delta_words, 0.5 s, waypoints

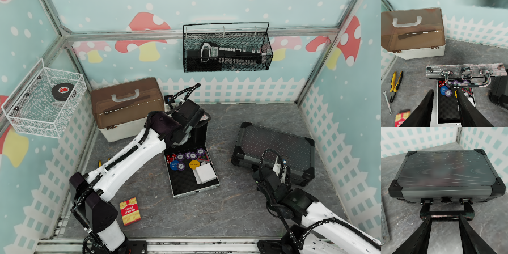R 306 759 360, 27 61 75, 94 1 -35, 44. L -72 608 482, -19 69 69, 97 2 24, 38. Camera 883, -1 78 62, 100 1 0

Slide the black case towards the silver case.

R right 4 up 10 away 4 tipnear 1 open 1 L right 2 up 6 away 16 tipaway 1 open 1
